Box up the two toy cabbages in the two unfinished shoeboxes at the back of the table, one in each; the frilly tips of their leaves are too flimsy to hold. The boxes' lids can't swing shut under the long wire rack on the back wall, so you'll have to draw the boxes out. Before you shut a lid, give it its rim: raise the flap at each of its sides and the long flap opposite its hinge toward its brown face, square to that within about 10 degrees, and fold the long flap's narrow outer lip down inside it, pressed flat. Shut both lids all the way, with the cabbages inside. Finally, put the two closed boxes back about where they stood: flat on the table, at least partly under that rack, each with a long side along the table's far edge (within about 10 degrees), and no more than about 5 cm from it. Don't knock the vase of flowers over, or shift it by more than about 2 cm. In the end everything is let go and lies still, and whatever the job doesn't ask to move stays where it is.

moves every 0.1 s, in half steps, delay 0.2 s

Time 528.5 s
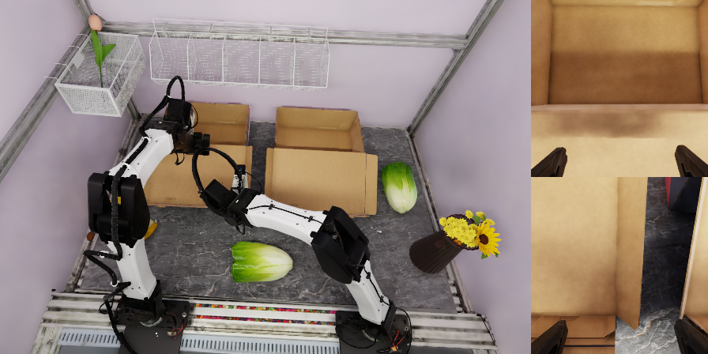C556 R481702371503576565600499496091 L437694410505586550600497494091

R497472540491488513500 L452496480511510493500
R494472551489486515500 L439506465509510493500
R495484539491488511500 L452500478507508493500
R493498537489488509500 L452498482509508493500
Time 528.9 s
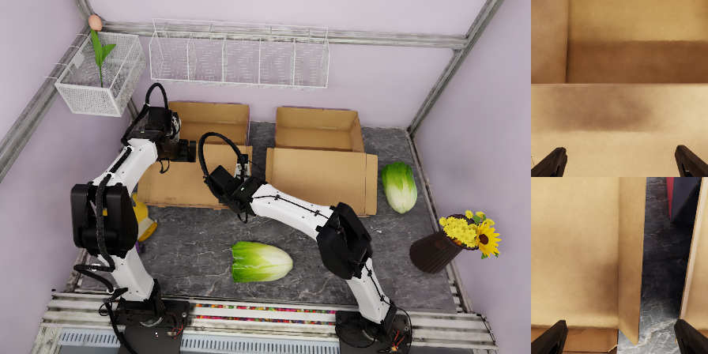C556 R482696378498577564600505497091 L428695404507585552600495493091

R491512535487486507500 L454502480511510491500
R487512541487484509500 L441512465509510491500
R493508533489486507500 L452504478509510493500
R496516526493488507500 L454500484511512493500
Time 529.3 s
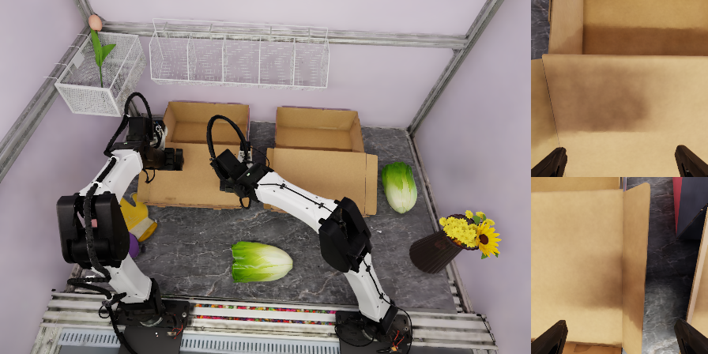C556 R481695385493579561600509500091 L418697398510584553600493493091

R494526519494490504500 L452500482511514491500
R490536519494492504500 L439506471511512489500
R487534517496492504500 L452502480509510491500
R488534523498494504500 L479522508509512493500
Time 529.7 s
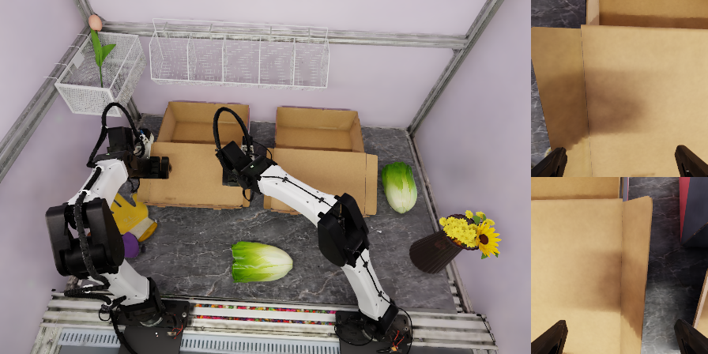C556 R482697388491581558599510501091 L408698392512583554599490493091

R489530531501494506500 L499542536510514495500
R486520527501494508500 L505542536508512495500
R484522529501494508500 L509558537504508496500
R485522531503496510500 L513560539502506496500
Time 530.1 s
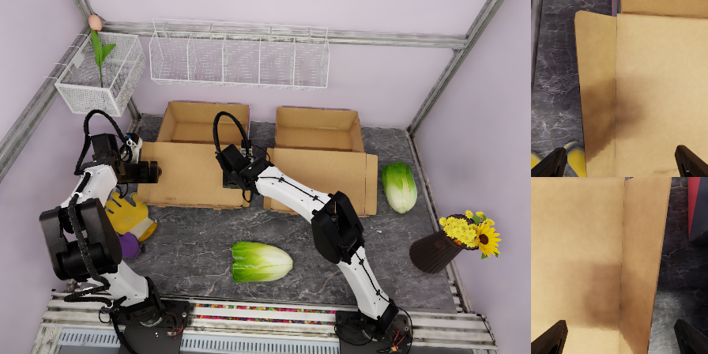C556 R482704390492582557600508502091 L404702394514581557599490491091

R470512527503496510500 L527544534504506496500
R459506519503496508500 L538530523
R453494510501496508500 L541508509502498502500
R456488500 L538496503503494508500
